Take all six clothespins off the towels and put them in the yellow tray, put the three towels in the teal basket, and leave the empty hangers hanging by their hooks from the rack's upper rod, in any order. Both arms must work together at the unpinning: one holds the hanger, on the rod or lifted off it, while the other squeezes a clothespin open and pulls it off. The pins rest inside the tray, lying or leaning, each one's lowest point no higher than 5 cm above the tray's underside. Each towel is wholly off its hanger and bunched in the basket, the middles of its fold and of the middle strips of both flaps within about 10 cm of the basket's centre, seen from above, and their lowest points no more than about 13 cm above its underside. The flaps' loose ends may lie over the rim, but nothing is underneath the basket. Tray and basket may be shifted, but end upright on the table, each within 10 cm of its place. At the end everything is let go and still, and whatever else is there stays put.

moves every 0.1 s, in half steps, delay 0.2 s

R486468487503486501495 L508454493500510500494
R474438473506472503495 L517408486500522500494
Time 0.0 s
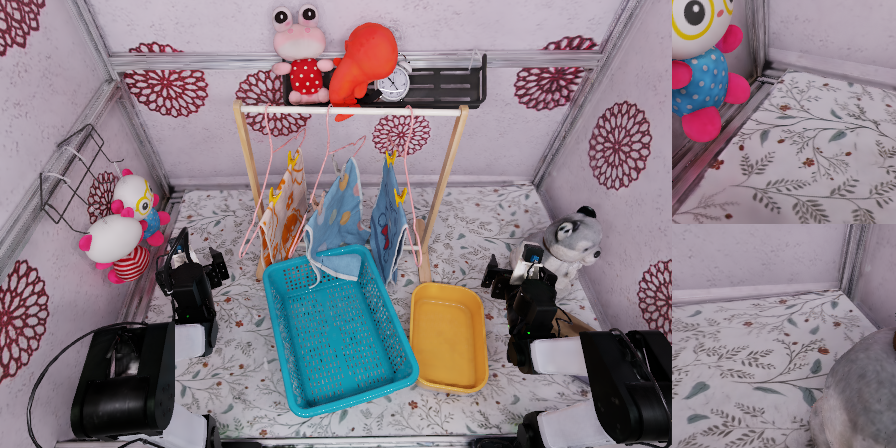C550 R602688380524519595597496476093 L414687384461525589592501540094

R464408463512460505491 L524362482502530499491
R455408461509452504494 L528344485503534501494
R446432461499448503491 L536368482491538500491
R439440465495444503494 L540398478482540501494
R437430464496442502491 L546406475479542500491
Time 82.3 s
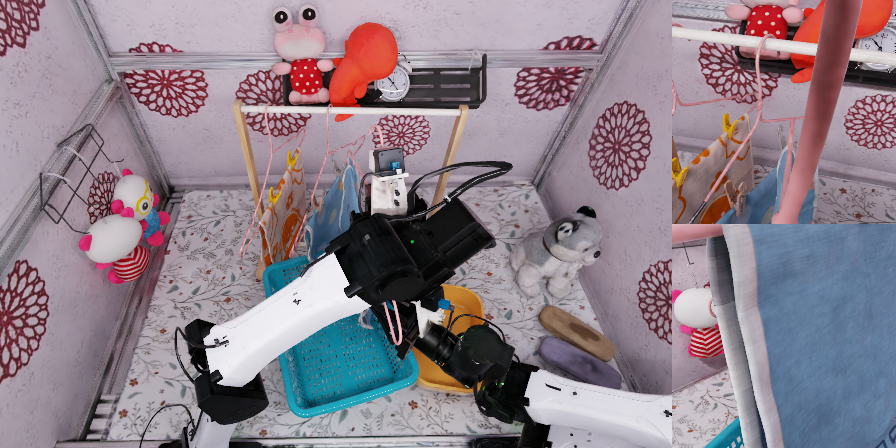C550 R516656339424495565565510576031 L512608360478517596597499522004

R499502510
R497500515
R496502518
R497500520
R498500517
R497500511
R498500508
R498500505
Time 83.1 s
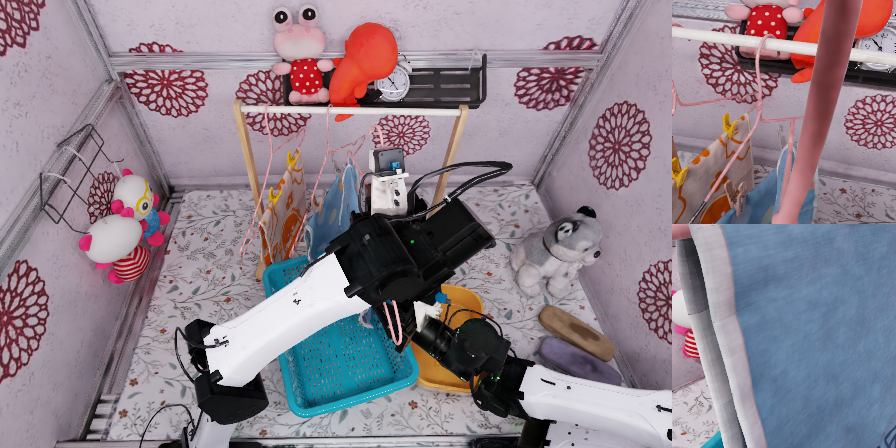C550 R515656342425495566565510575031 L512608360478517596597499522004

R500500504
R500500504
R500502504
hold
hold
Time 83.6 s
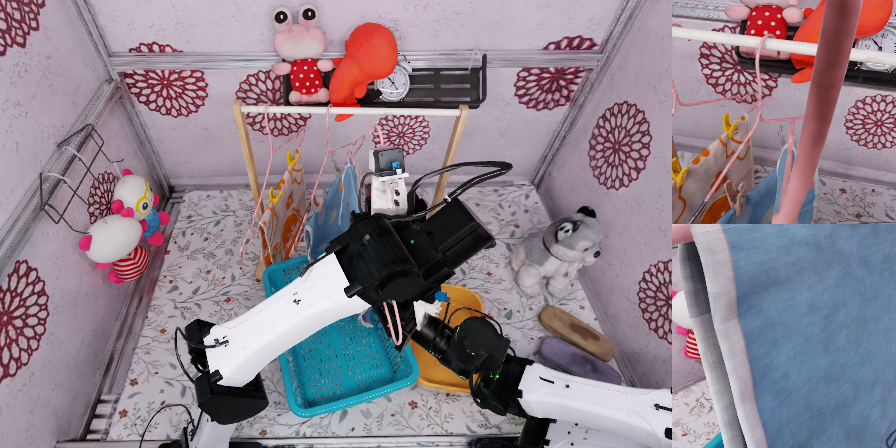C550 R515656342424495565564510576031 L512608360478517596597499522004

hold
hold
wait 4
R503500501
R506500503
R509500504
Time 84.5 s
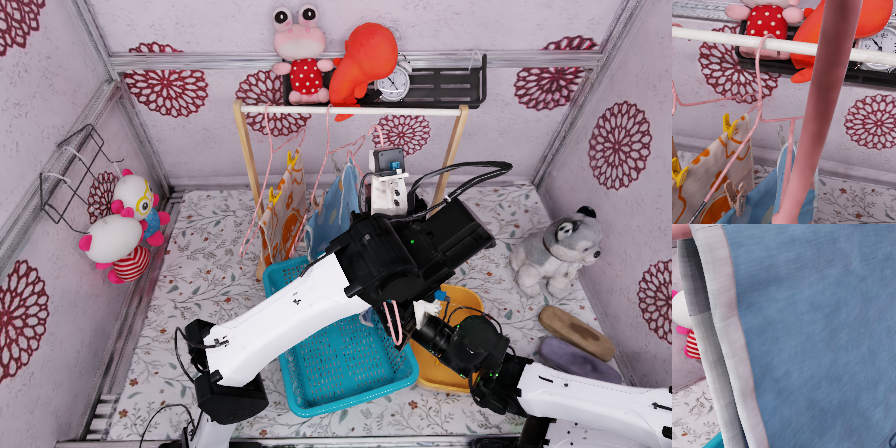C550 R515656343424495565564510576031 L512608360478517596597499522004

R508500502
R509500500
R509500500
R511502499
R511504499
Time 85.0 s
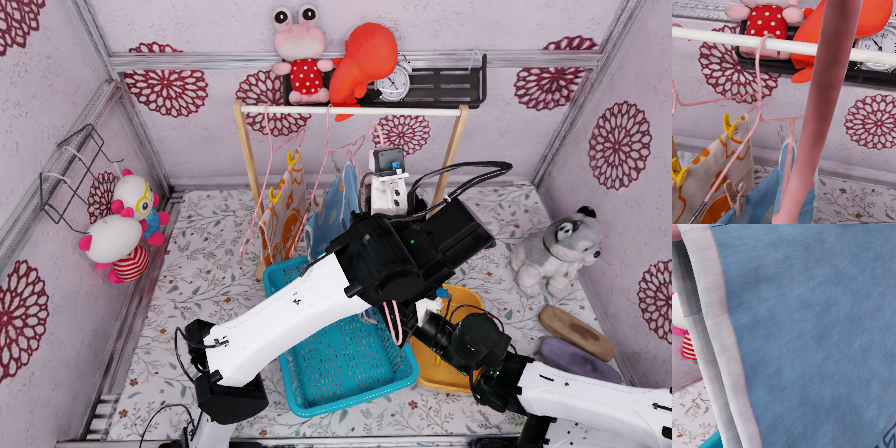C550 R516656344424494565565509576031 L512608360478517596597499522004

R507506496
R507508496
R504512495
R504512495
R503512494
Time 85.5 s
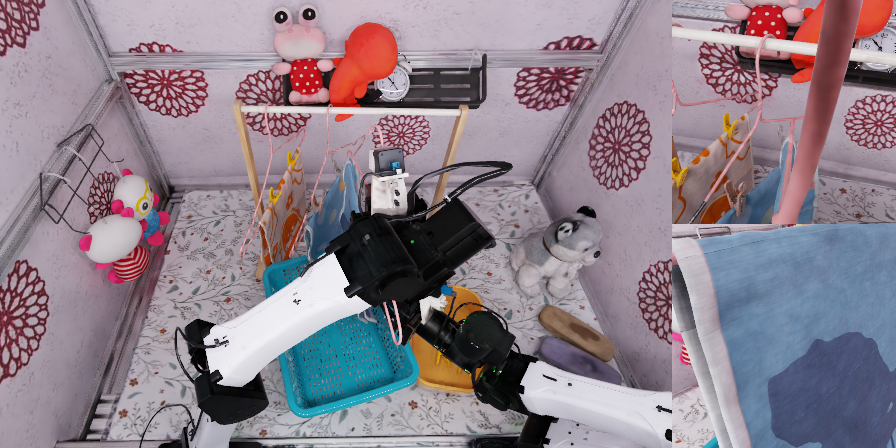C550 R517654345424493565565510576031 L512608360478517596597499522004

R504514495
R503514496
R501516497
R501516497
R501512497
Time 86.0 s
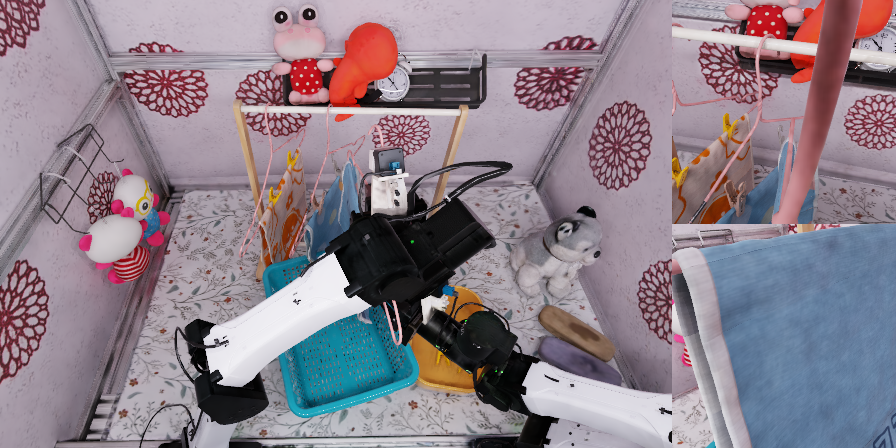C550 R518654344424493565564510576031 L512608360478517596597499522004

R500506500
R500500500
hold
hold
R498498492
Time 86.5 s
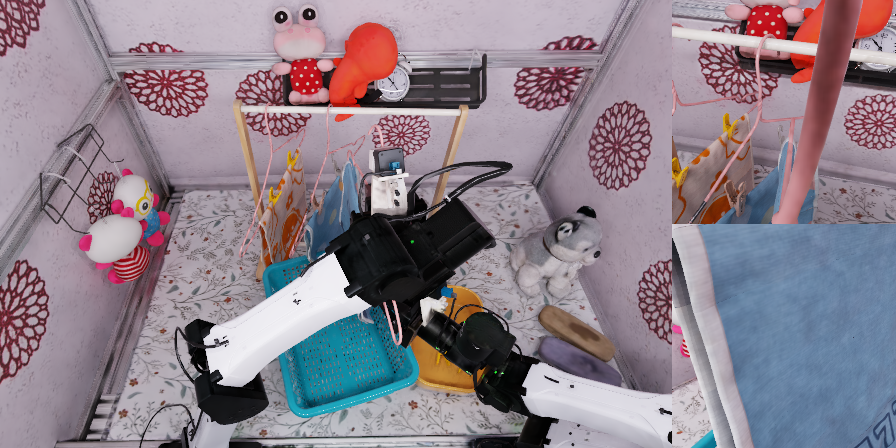C550 R518656344424495565564510576031 L512608360478517596597499522004

R497498486
R497498481
R497500486
R494502494
R490504499
R486504499
R487504501
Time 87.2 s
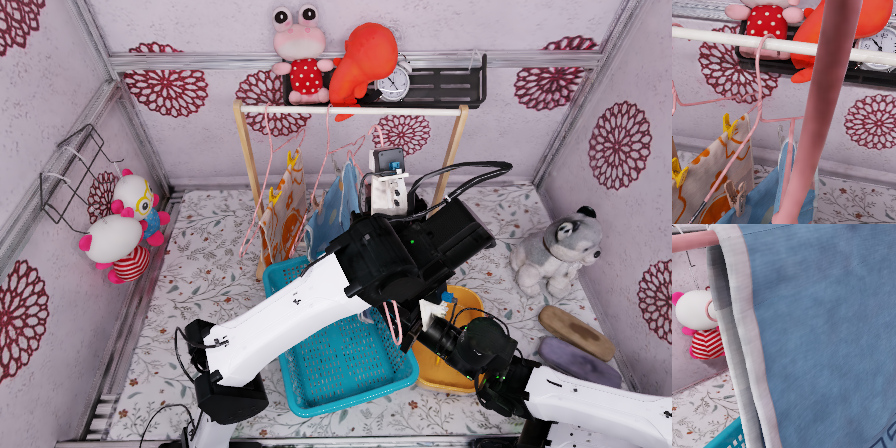C550 R517655341423494564563510577031 L512608360478517596597499522004

R493498504
R497488504
R497486504
R497486504
R496486502
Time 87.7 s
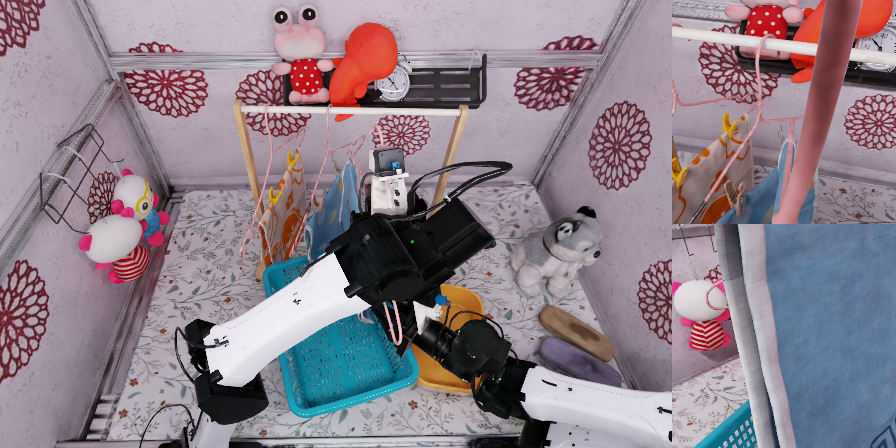C550 R515658341423497564564510577031 L512608360478517596597499522004

R496486502
R496486502
R499486503
R498488501
R500492500
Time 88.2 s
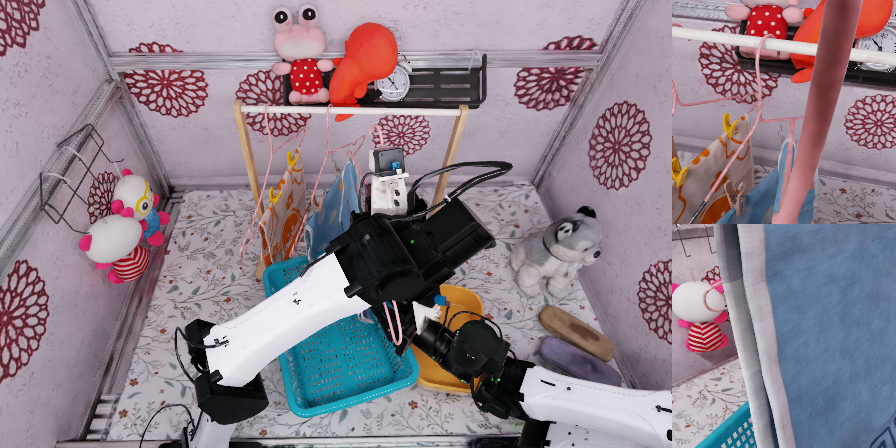C550 R515657341424496565564510576031 L512608360478517596597499522004

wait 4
R500502504
R498500508
R498500513
R496502514
R498502517
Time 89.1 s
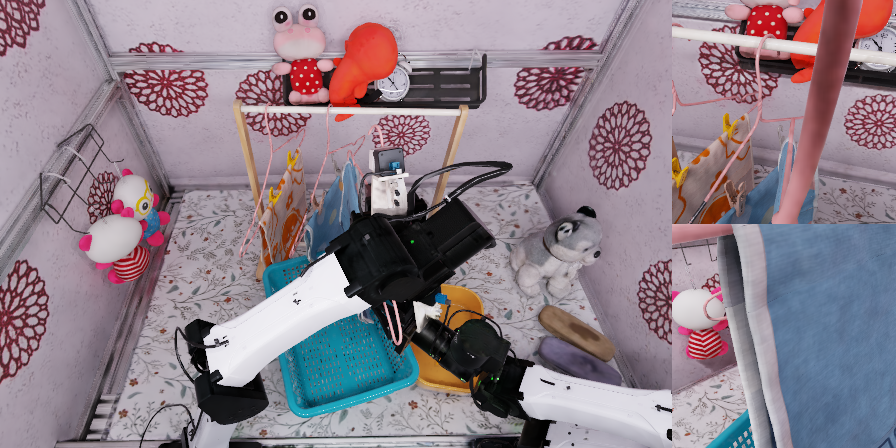C550 R515656342424495565564510576031 L512608360478517596597499522004

R498500517
R497498515
R498498513
R499500510
R499500507
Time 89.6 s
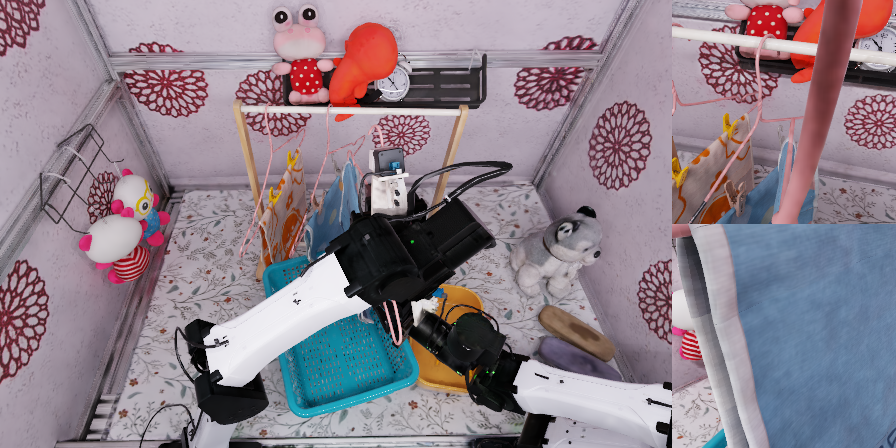C550 R514656344425495566565510575031 L512608360478517596597499522004

hold
hold
hold
hold
hold
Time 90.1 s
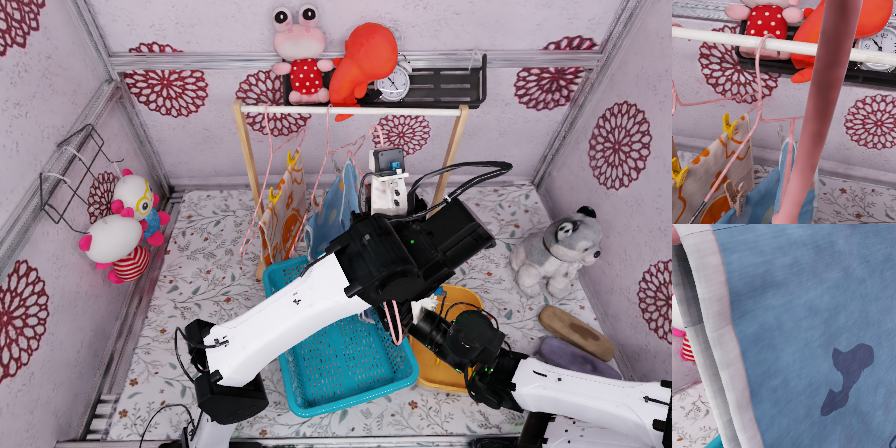C550 R514656345424495565565510576031 L512608360478517596597499522004

hold
hold
hold
hold
hold
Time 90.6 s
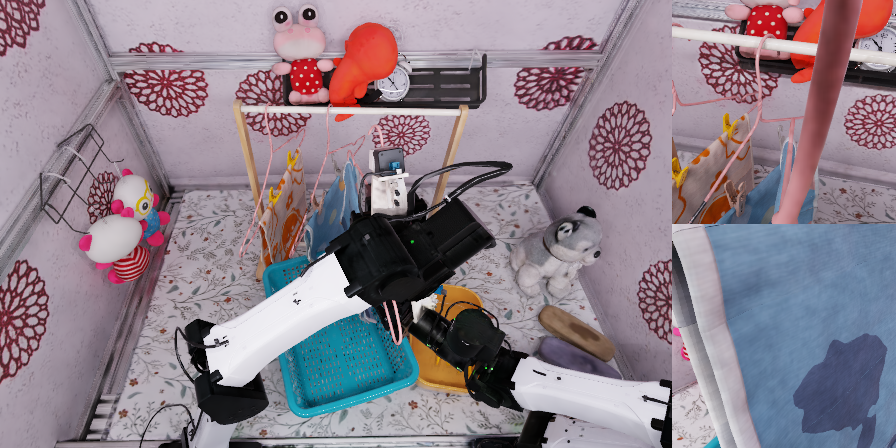C550 R514656345424495565564510576031 L512608360478517596597499522004

hold
R501500493
R501502486
R503502480
R505502481
R513506482
R516514484
R517522486495502496500
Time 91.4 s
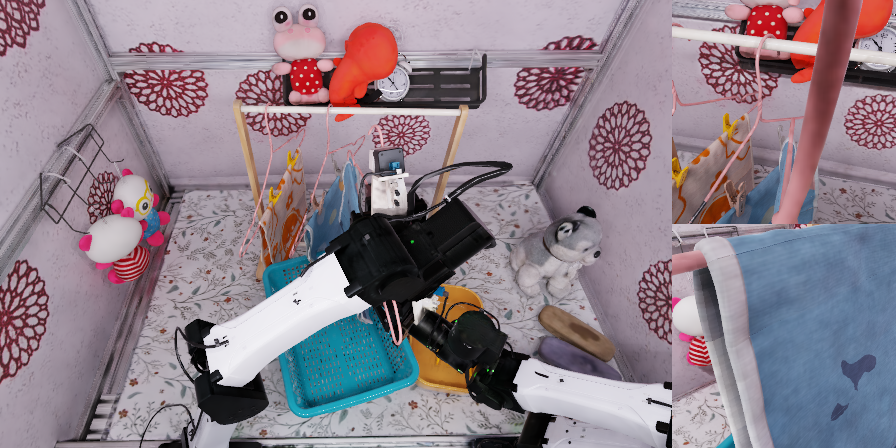C550 R514654344424493564563510577031 L512608360478517596597499522004

R512528489494502494500
R508534493493502492500
R506536494493502492500
R506536494493502492500
R504534495493502492500
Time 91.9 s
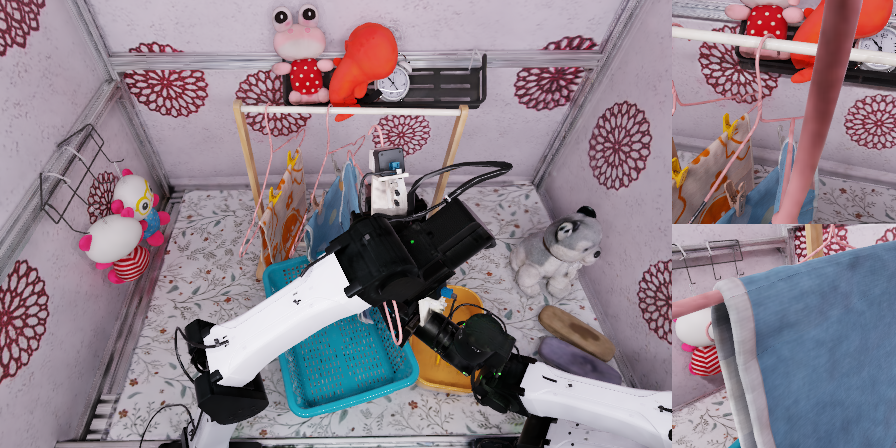C550 R516652343424490564563510577031 L512608360478517596597499522004

R504524495494500494500
R503512496
R502504499
R500502500
hold
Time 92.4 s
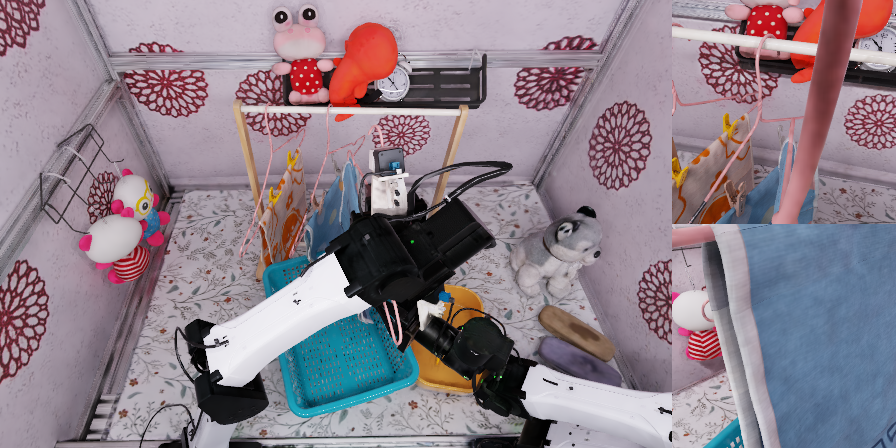C550 R516656342424494565564510576031 L512608360478517596597499522004

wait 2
R499502503
R498500508
R498500513
R496500514
R495494516
R495488516
R494482515505498504500
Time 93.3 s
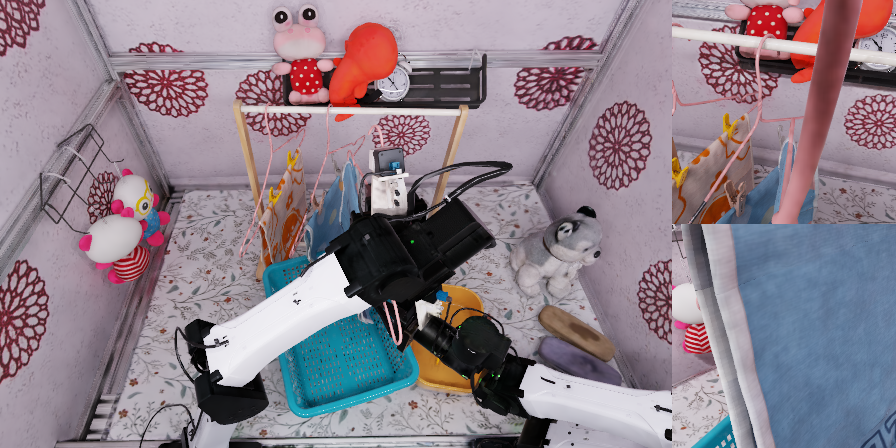C550 R516658343424497565565510576031 L512608360478517596597499522004

R494474515506498506500
R492468511507498508500
R493466508507498508500
R494464506508498510500
R494464506508498510500
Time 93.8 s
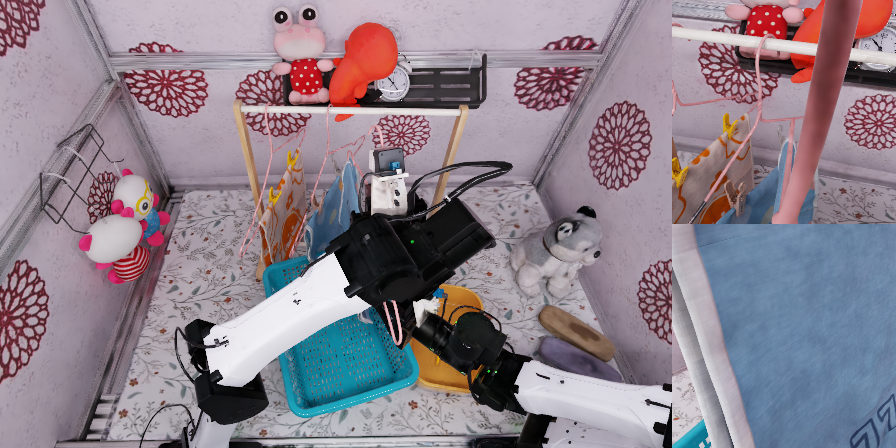C550 R516660345424500565565510575031 L512608360478517596597499522004

R495466507507500508500
R495468507507500508500
R496470505507500508500
R499480503505500504500
R500490500
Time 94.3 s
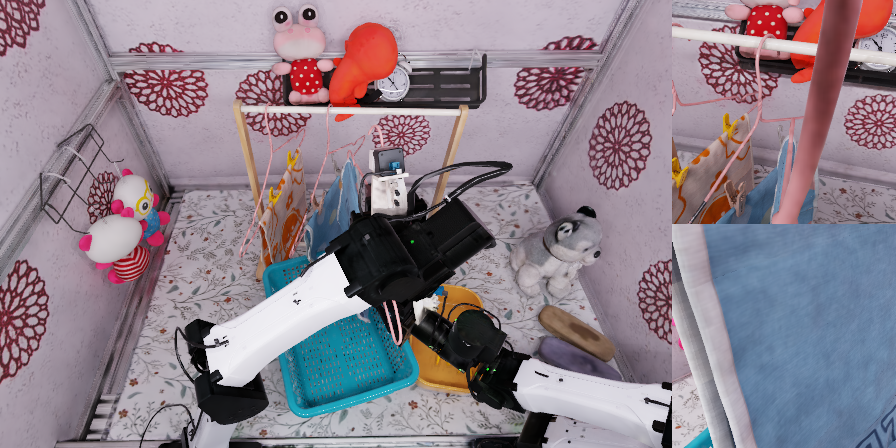C550 R515658346424497565564510576031 L512608360478517596597499522004

hold
hold
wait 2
R504500500
R510500501
R513502502
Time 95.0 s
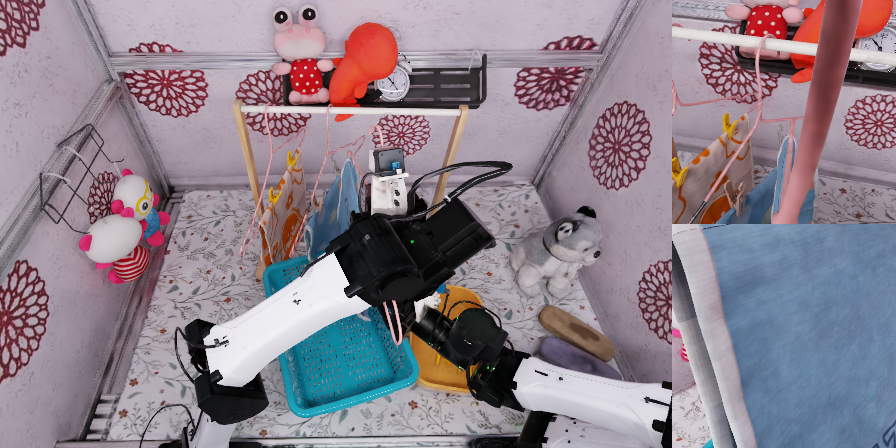C550 R515656346424494565564510576031 L512608360478517596597499522004

R514504501
R514510501
R515516498
R511520499495498496500
R505524497495498496500
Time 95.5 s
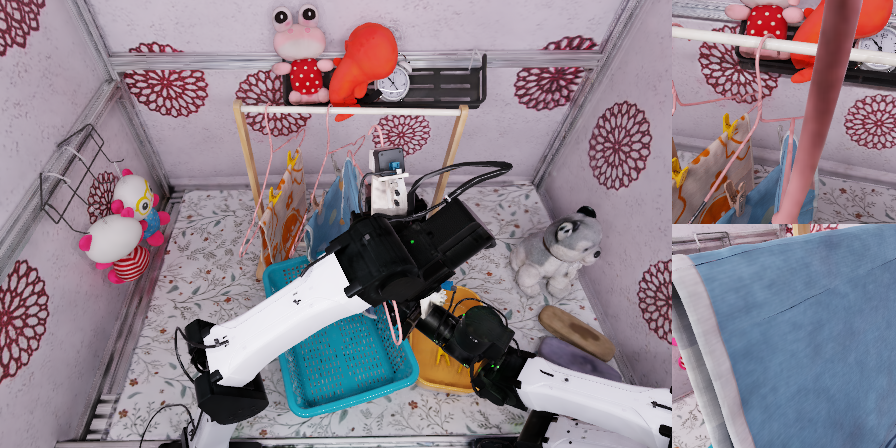C550 R517653347425492565564510576031 L512608360478517596597499522004

R503528496494498494500
R503528496494498494500
R503528496494500494500
R503530496494500494500
R504526498494500494500
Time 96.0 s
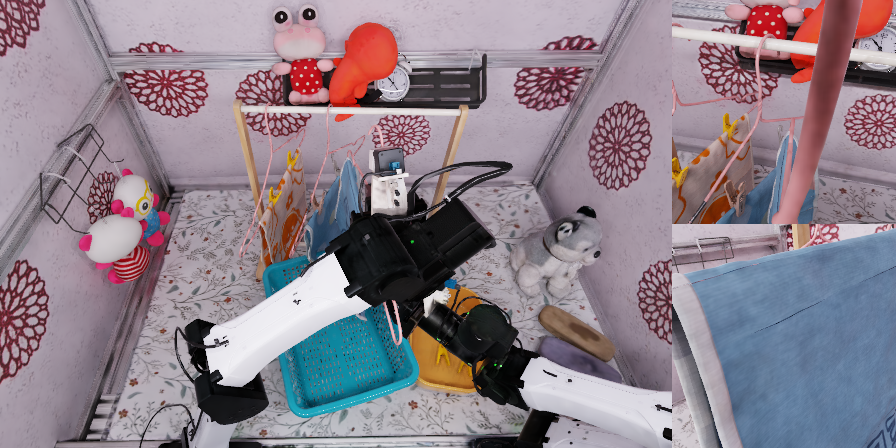C550 R518652347424491565564510576031 L512608360478517596597499522004

R502520499495500496500
R502510499
hold
hold
hold
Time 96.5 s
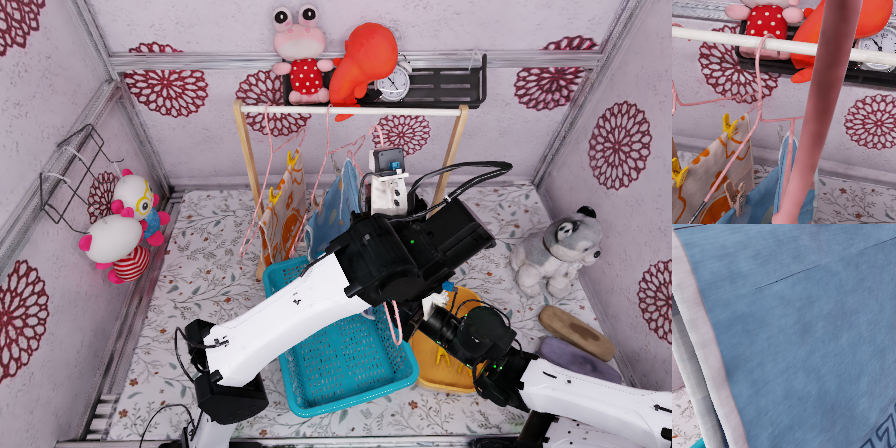C550 R519656347424495565564510576031 L512608360478517596597499522004

hold
hold
hold
hold
hold
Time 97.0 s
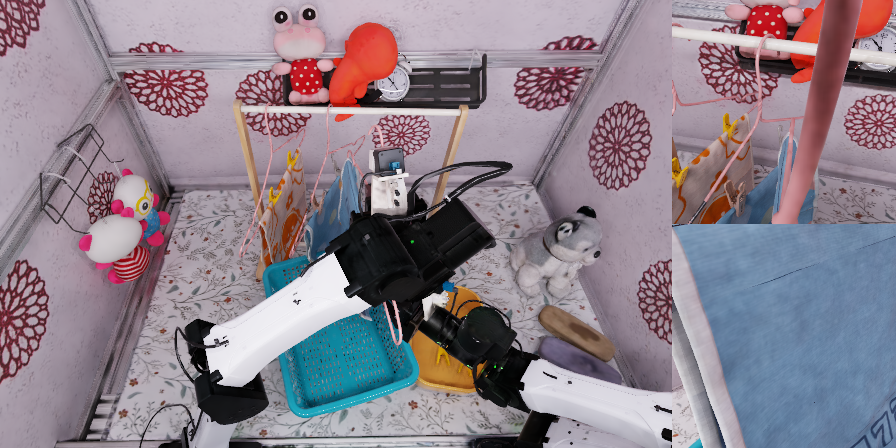C550 R519656346424495565564510576031 L512608360478517596597499522004

hold
hold
R497498504497514504500
R496498505493528508500
R494498510491542512492
R497496515490550515492
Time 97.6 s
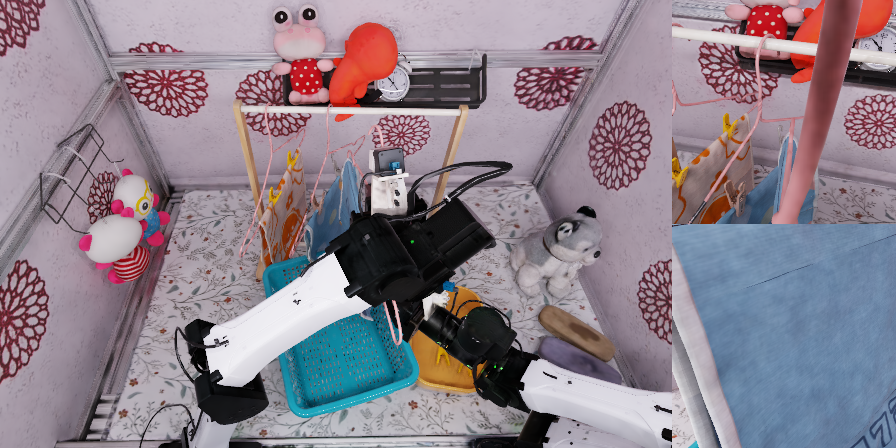C550 R519656346425495566565511575031 L512608360478517596597499522004

R506486527492558518493
R511470528495562523500
R511464524493560524500
R511466519490558524500
R510468515488554523500
